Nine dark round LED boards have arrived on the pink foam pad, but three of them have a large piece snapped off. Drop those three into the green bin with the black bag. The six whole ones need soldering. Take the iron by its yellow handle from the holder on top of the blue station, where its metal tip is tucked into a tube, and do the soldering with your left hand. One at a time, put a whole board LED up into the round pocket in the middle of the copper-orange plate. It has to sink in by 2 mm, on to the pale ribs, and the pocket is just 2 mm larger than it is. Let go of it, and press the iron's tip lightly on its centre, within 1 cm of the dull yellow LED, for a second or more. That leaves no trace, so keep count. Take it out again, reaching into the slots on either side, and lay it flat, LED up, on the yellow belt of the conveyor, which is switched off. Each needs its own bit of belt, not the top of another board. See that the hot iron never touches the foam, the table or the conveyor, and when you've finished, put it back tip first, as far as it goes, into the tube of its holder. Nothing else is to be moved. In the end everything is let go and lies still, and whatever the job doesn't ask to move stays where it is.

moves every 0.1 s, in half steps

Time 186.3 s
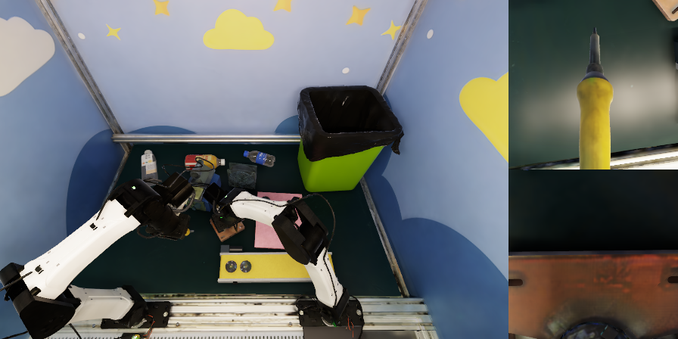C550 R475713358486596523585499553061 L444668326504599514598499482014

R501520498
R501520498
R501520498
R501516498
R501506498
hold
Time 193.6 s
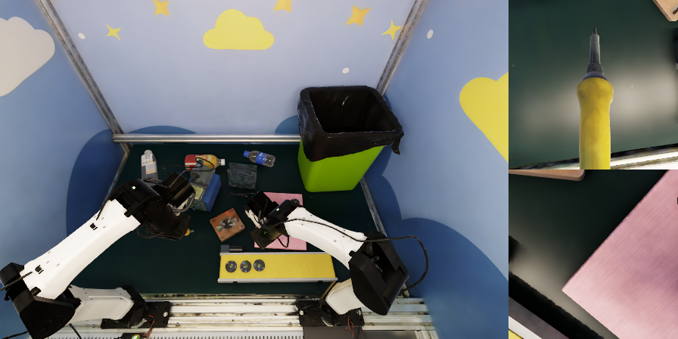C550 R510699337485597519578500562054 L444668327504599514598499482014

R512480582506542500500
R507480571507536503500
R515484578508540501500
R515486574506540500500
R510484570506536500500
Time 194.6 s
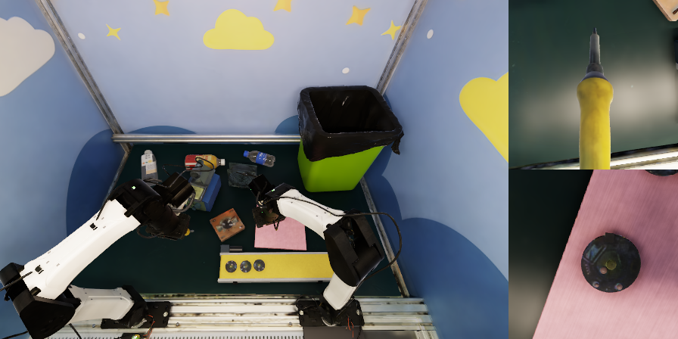C550 R513702355493597523595499532054 L444668327504599514598499482014

R502496535510514502500
R502500529508510501500
R505506526506510500500
R508508524506508500500
R507510522506508500500
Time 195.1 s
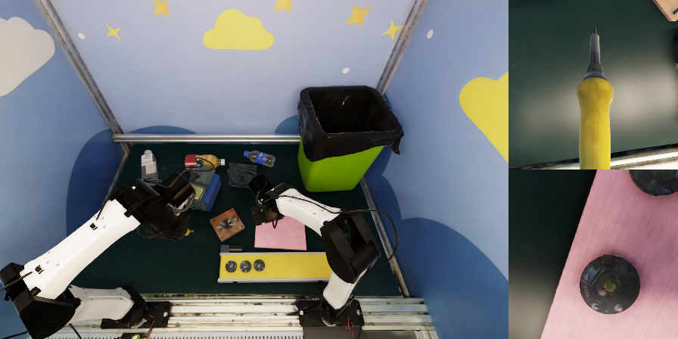C550 R512703359492596526596500529054 L444668327504599514598499482014

R509510516505508498500
R510508512503506497500
R511504511503506497500
R512502509503506497500
R512502509503506497500
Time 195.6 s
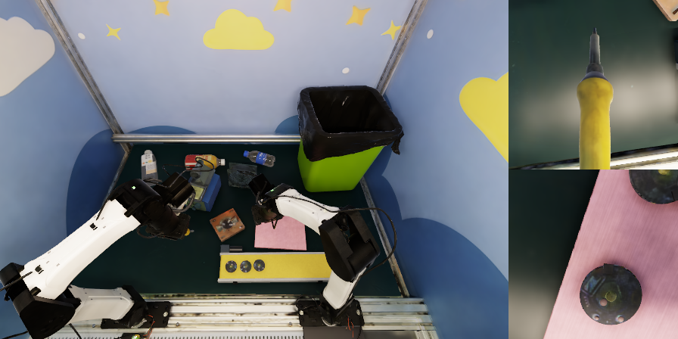C550 R512705359491596527596500529054 L444668327504599514598499482014

R512502509501506496500
R510500508501506496500
R507500505
R503498503
R501496503
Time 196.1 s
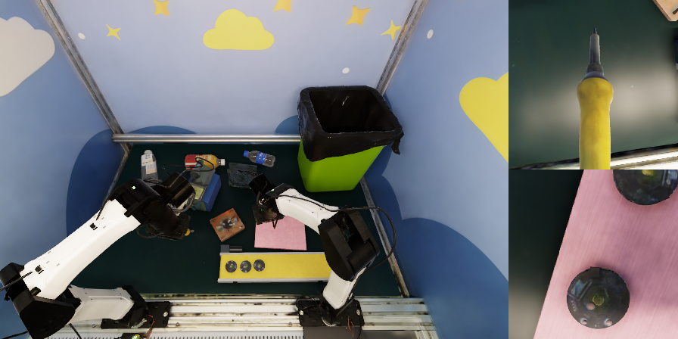C550 R513705360494596528596499527054 L444668327504599514598499482014

hold
hold
hold
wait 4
R497496501
R497498501
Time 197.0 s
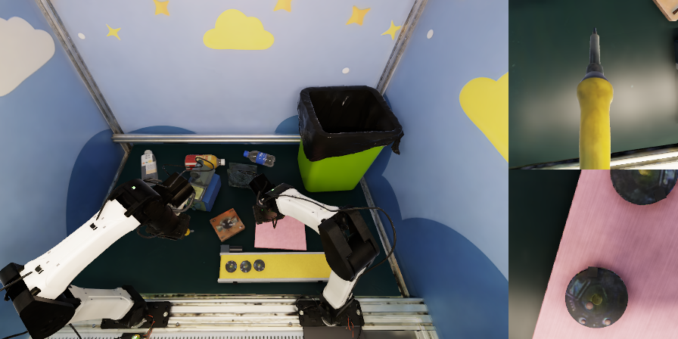C550 R513705360494596528596498526054 L444668327504599514598499482014

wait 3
R497512507
R496524516
R495536519
R493536523
R492530521505498504500
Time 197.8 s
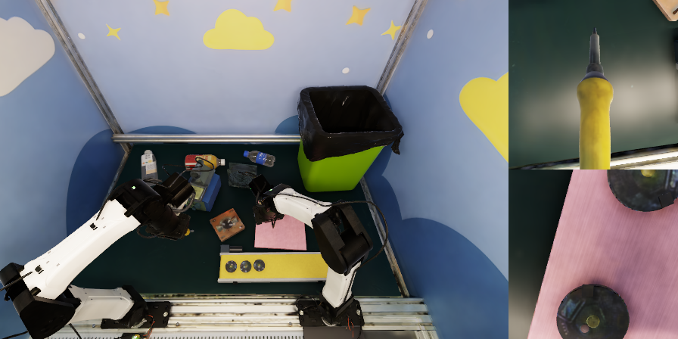C550 R513710362496596526597498525054 L444668327504599514598499482014

R494526517505498504500
R494520511505498504500
R497524503
R499528497
R502534494
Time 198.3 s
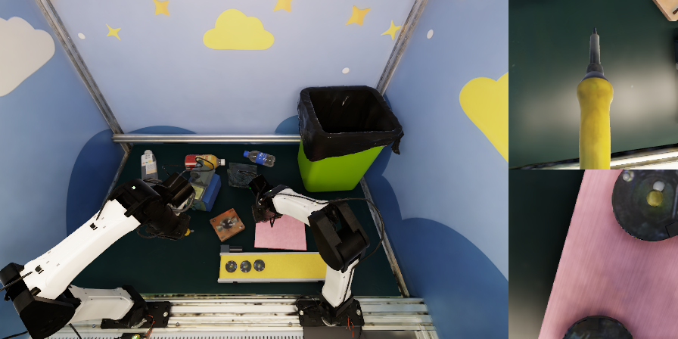C550 R512712365494595529597499524054 L444668327504599514598499482014

R503536493
R503532493
R503524493
R503518493
R503516493
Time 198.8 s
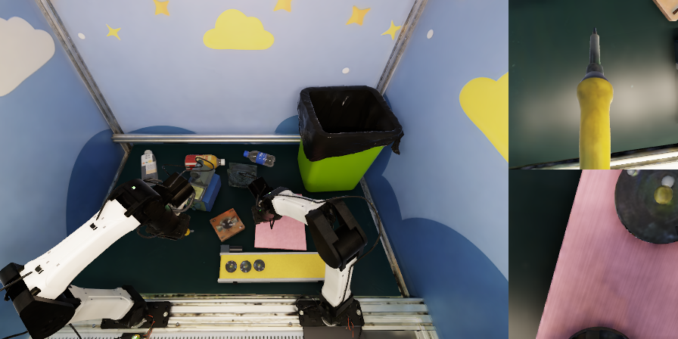C550 R512715365494595529597499524054 L444668327504599514598499482014

R504516491
R503512493
R501506496
hold
R499504497
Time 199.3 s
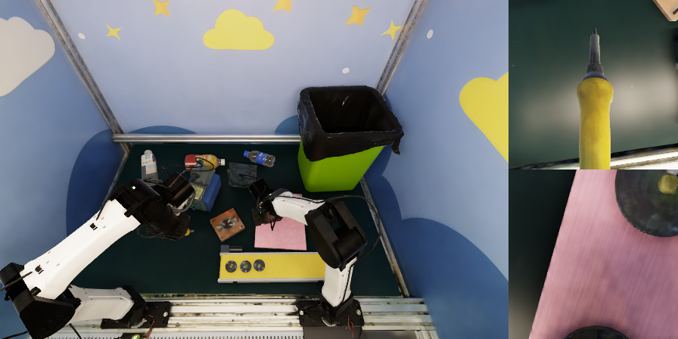C550 R513716364494596529597499525054 L444668327504599514598499482014

R499504497
hold
R499502497498500499477
R499502497498500499477
R501502496498500499487
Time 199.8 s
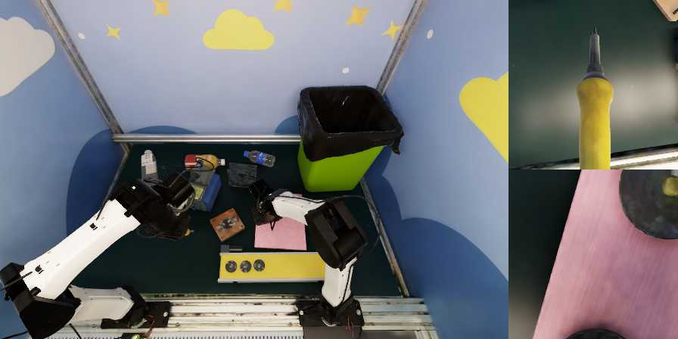C550 R512716365493595529597500526039 L444668327504599514598499482014

R503502497498500499492
R503502497498500499492
R503502497498500499492
R503502497
R503502497
R501502496
R503502497
R503502497
R501502496
R501502496
R503502497
R501482496
R501460496
R475438488493500497490
R445416481487500495490
R416418485486500497490
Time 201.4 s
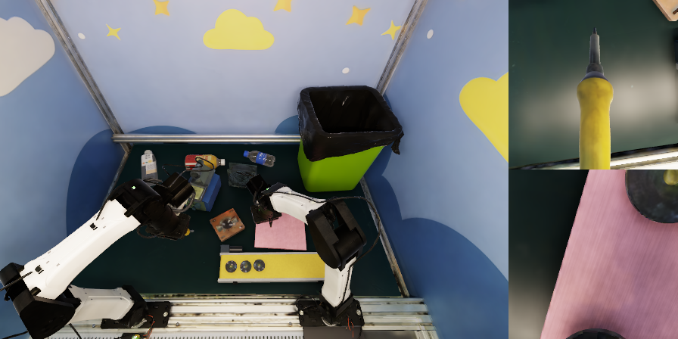C550 R509710363495597524596498527039 L444668327504599514598499482014

R400444475484502498490
R416478462477504493490
R424488458475508493490
R419480465477508493490
R414472467480508497490
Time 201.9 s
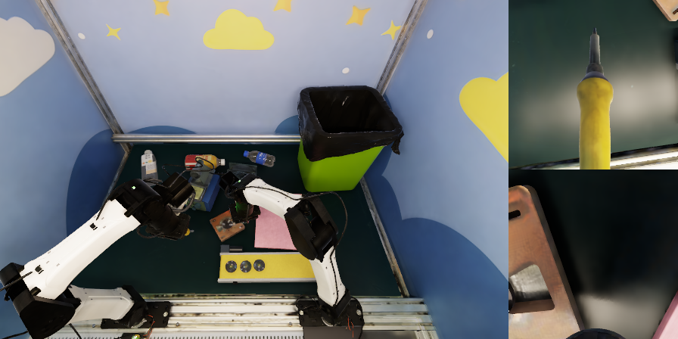C550 R491707358499600510596498529039 L444668327504599514598499482014

R441472475487508499490
R453486478488508498490
R460494482488508498490
R450500492490506498490
R452498492492504499490
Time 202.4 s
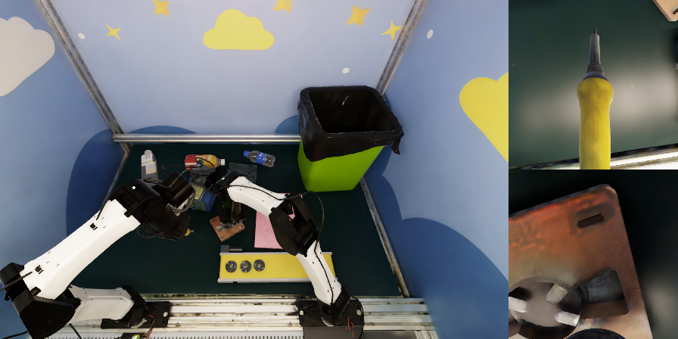C550 R483709356502600502596497527039 L444668327504599514598499482014

R457494490494504500490
R469484491
R478486496
R483490500
R480496503
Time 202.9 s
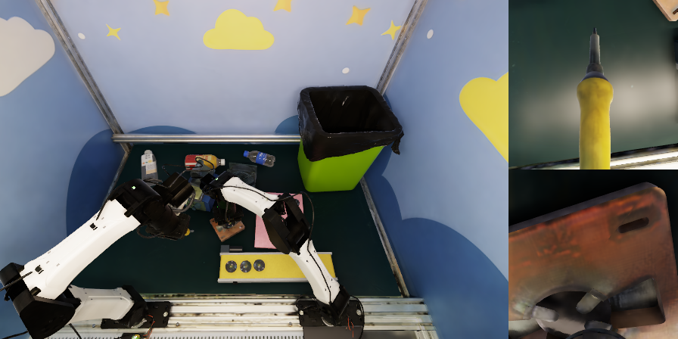C550 R479711355503600498596497526039 L444668327504599514598499482014

R476498506
R476498508504502506490
R473496509506502507490
R476490508506502507490
R476486508506502507490
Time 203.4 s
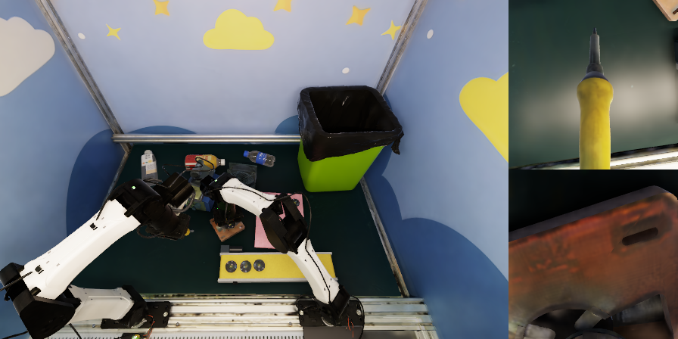C550 R479714355505600496596496526039 L444668327504599514598499482014

R478484507506502507490
R478484507506502507490
R478482507506502507490
R478484507506502507490
R481484506505502504490
R487490501
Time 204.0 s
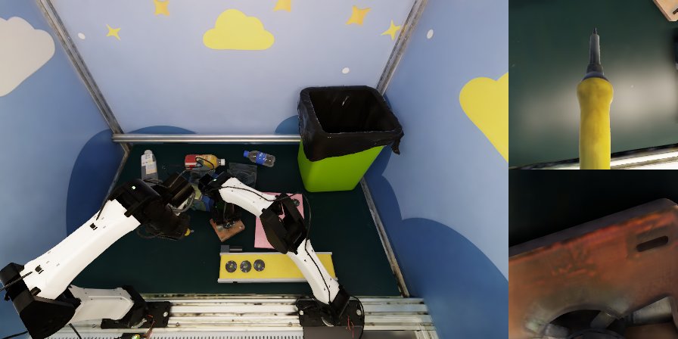C550 R476712356502600499597498526039 L444668327504599514598499482014

R494496500
hold
R504502500
hold
hold
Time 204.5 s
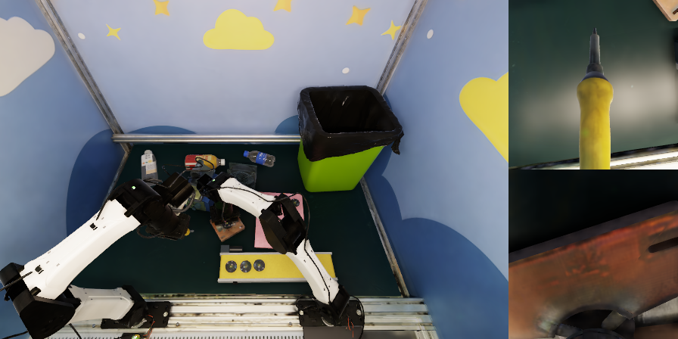C550 R475712356502600499597498525039 L444668327504599514598499482014

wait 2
R503504499
R503508497499498502490
R503512497
R506514496
R506510496
R503506497
R503504497
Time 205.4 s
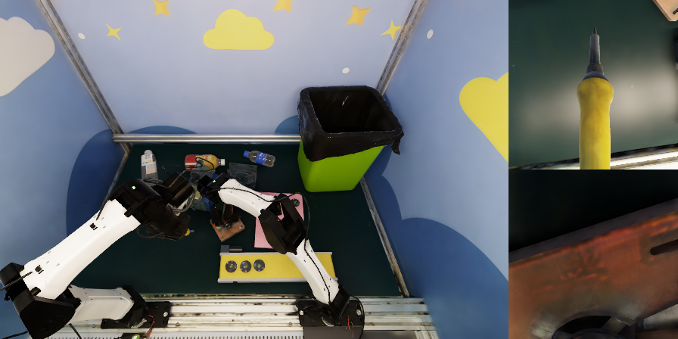C550 R476714356502600498597498525039 L444668327504599514598499482014

hold
hold
hold
hold
hold
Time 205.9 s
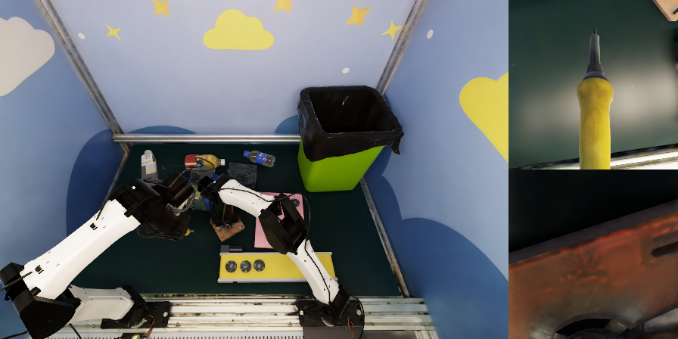C550 R476714356502600499597498526039 L444668327504599514598499482014

hold
R501496498
hold
R500496504
R498494510
R496494511
